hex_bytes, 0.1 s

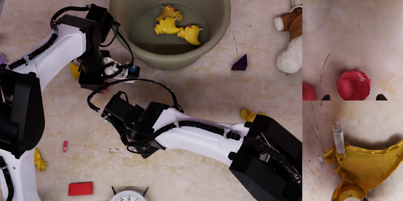R -62 825 245, -15 97 21, 56 26 -78, 26. L -175 809 400, -1 100 -2, -11 -2 -99, 48. Camera 850, -4 92 39, 100 4 0

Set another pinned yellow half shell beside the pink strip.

82683377D7A581276F9A98027FC8258008008006CA
